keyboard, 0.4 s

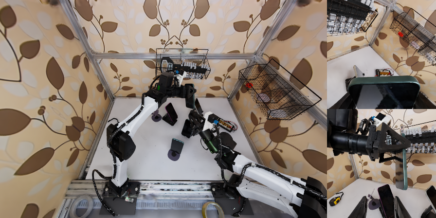R 158 488 353, -43 -16 89, 88 16 45, 36. L 150 441 504, 87 28 41, 49 -50 -71, 71. Camera 798, 0 77 64, 100 0 0

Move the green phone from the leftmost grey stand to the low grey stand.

R> x1 L> r1 w1 x16
